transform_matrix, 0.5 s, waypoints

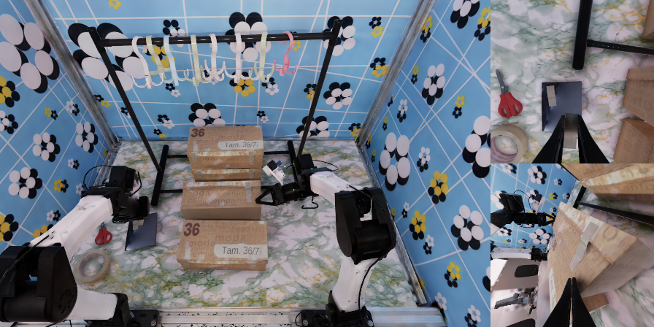R 336 -93 137, -5 92 -40, 47 -33 -82, 0. L 310 308 101, 34 4 -94, 16 -99 2, 17. Camera -118 -51 879, 64 1 -77, 0 -100 -1
right matrix: 0.883 0.468 -0.048 0.336 0.225 -0.332 0.916 -0.093 0.413 -0.819 -0.398 0.137; gripper: 0.000
left matrix: 0.925 0.161 0.345 0.310 0.157 -0.987 0.039 0.308 0.347 0.018 -0.938 0.101; gripper: 0.017

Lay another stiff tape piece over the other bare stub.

right matrix: 0.885 0.465 -0.030 0.336 0.235 -0.390 0.890 -0.097 0.402 -0.794 -0.455 0.124
left matrix: 0.923 0.110 0.368 0.382 0.109 -0.994 0.024 0.189 0.369 0.018 -0.929 0.177; gripper: 0.013
